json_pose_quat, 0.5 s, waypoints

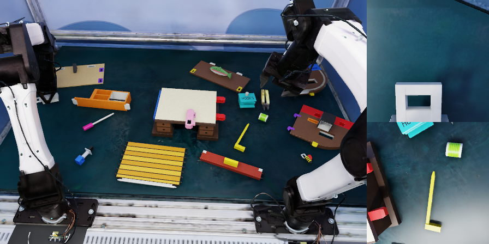R 272 -253 210, 34 11 -93, -36 -90 -24, 53. L 396 471 37, -9 24 -97, 94 35 0, 34. Camera -296 -34 686, 67 3 -74, 4 -100 0
{"right": {"position": [0.272, -0.253, 0.210], "rotation": [0.091, -0.963, 0.200, -0.158], "gripper": 0.053}, "left": {"position": [0.396, 0.471, 0.037], "rotation": [0.108, -0.565, -0.815, -0.075], "gripper": 0.034}}

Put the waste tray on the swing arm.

{"right": {"position": [0.287, -0.231, 0.214], "rotation": [0.175, -0.959, 0.164, -0.151], "gripper": 0.054}, "left": {"position": [0.458, 0.423, 0.067], "rotation": [0.051, -0.595, -0.777, -0.200], "gripper": 0.000}}
